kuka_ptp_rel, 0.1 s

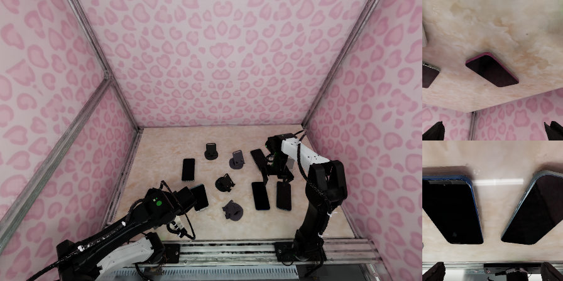R joints 11 109 86 -85 -4 12, 272 -242 91, -33 1 -94, -3 -100 0, 90. L joints -52 54 50 -82 -30 87, 143 257 150, 42 28 -86, -65 76 -6, 90. Camera -113 57 885, 64 1 -77, -1 -100 -2

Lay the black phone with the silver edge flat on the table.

R: GRIP(90.8)
L: PTP_REL {A1 -5.78, A2 4.95, A3 2.24, A4 1.61, A5 -1.60, A6 -0.92}
L: GRIP(90.5)
